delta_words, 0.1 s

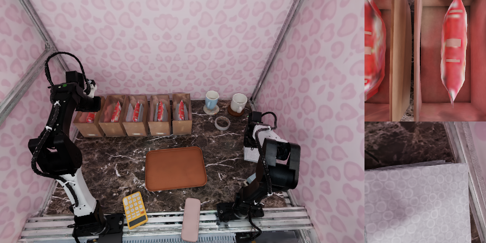R 399 804 467, 44 88 20, 88 -37 -30, 0. L -422 656 587, -1 89 46, 100 0 2, 20. Camera 881, 1 79 61, 100 -1 0

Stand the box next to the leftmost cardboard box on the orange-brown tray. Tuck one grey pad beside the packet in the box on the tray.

R right 56 down 1 near 26 tipaway 4 ccw 2 tipleft 2 L left 14 down 32 away 55 tipaway 1 cw 1 open 1
